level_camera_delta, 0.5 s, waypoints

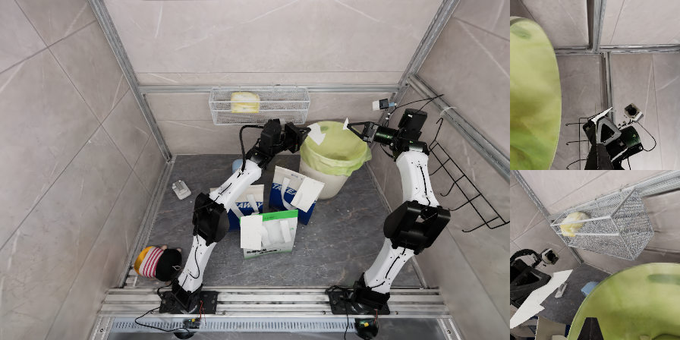R 357 484 628, -80 10 58, 55 49 68, 0. L 196 498 623, 84 -3 54, -2 -100 -1, 0. Camera 887, 0 76 65, 100 1 0

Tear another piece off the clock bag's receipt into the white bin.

R500500500500500500541 L500499500500500500499
